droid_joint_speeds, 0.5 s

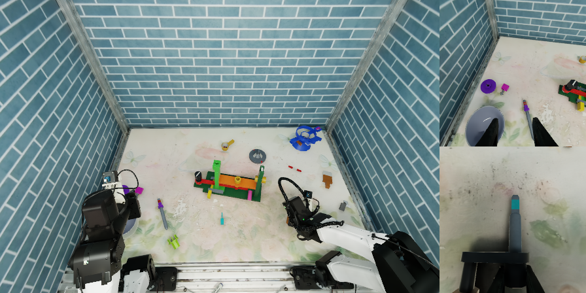R joints 28 69 18 -18 32 40, 221 -289 23, 51 -33 -79, -35 -92 15, 22. L joints 10 29 54 -57 -1 -1, 187 341 294, 84 17 -52, 20 -98 1, 38. Camera -126 62 903, 64 -1 -77, -1 -100 1

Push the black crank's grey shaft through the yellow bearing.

[-0.01, -0.16, 0.13, -0.26, -0.01, -0.01, 0.92, 0.00, 0.00, 0.00, 0.00, 0.00, 0.00, 0.60]
